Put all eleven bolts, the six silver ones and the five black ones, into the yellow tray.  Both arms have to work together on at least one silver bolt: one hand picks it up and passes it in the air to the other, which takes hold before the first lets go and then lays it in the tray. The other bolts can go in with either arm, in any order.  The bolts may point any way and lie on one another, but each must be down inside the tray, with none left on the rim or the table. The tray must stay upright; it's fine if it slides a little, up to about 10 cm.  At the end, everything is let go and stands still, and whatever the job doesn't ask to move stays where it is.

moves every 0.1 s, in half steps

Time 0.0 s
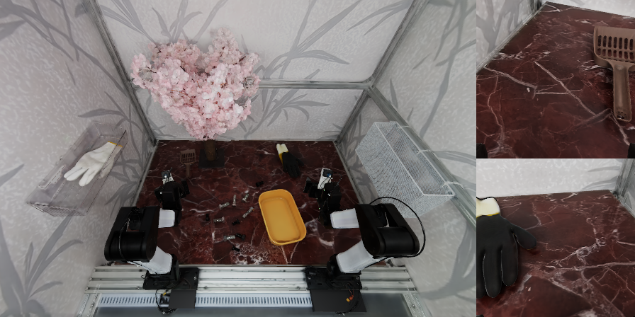C551 R600695378518533593598493484093 L423698370461538584591501541093

L521504485487504496500
L544508468471508492500
L561510453461510489500
L566512448455508487500
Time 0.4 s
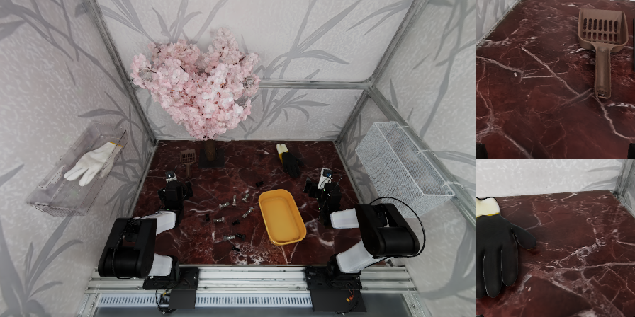C551 R600695378518533593598493484093 L430697367468547582593502536093

L560526442449506488460
L557538432443506489460
L555540427441504490466
L555532427443504489487
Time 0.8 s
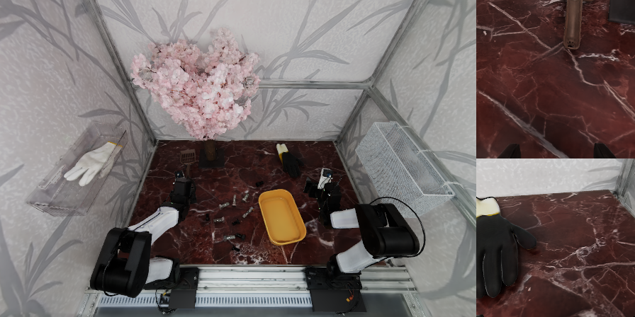C551 R600695378518533593598493484093 L440700360476567570596505528044

L559526427444504488493
L559524427444506488500
L558524425444506488500
L557526423442506487500
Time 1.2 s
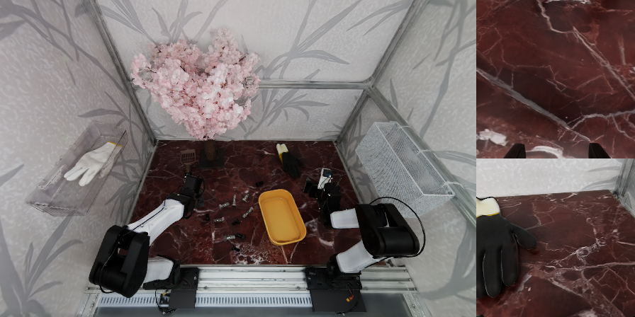C551 R600695378518533593598493484093 L451701352484583554598505521041

L554526425443504489500
L548522431448504491500
L540518439456502493500
L523512452469500496500
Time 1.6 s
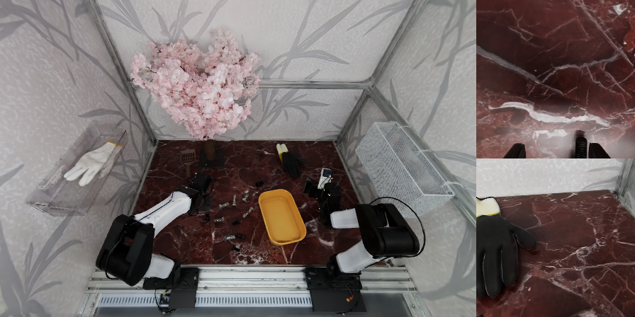C551 R600695378518533593598493484093 L458703346490592537599504516041

L518508461474498498500
L515504468479498498500
L518502473479500498500
L516502474481500498500
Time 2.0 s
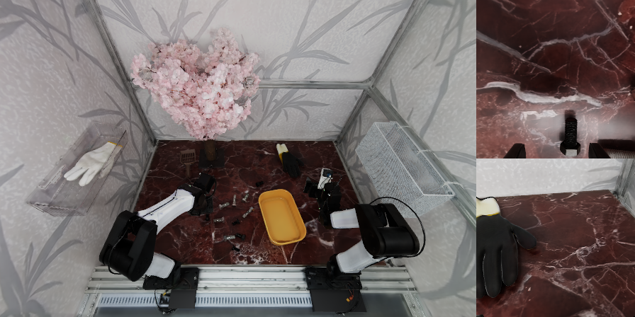C551 R600695378518533593598493484093 L462705342493596528599503515041

L514502475481500498500
L512502476483500498500
L513502477483500498500
L510500479484500499500
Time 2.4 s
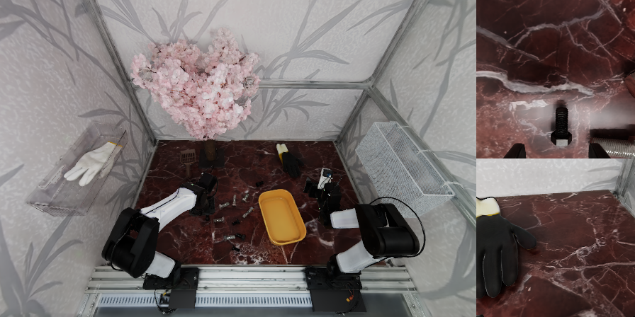C551 R600695378518533593598493484093 L464705340495597523599502513041

L507500483487500500500
L502498486490498503500
L498498487492498502500
L497498490493498504500
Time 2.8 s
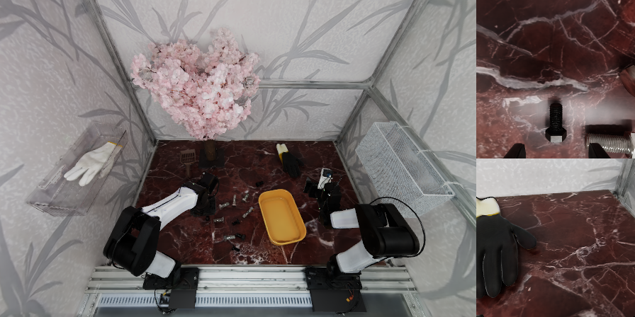C551 R600695378518533593598493484093 L465705339496598521599501513041

L497496490493498504500
L497496490493498504500
L498498492
L497500495
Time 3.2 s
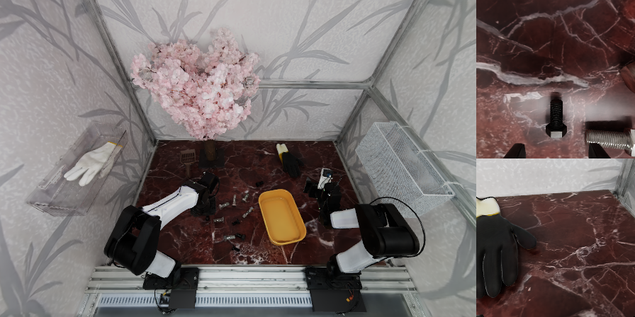C551 R600695378518533593598493484093 L465705339495598519599502513041

L497502495
L499500498
hold
hold
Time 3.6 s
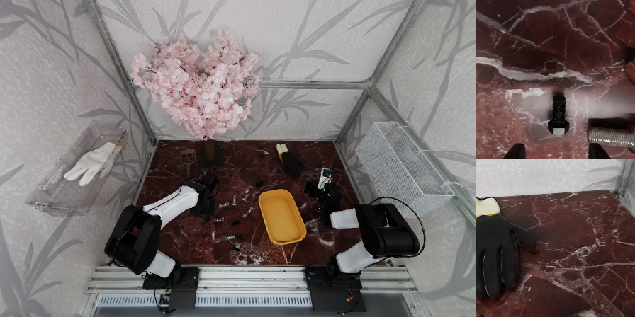C551 R600695378518533593598493484093 L465705338494598517599503513041

hold
L498520505502504499500
L499536507502506499500
L499542507502508499500
L499546503500508500500
L500540504502506499500
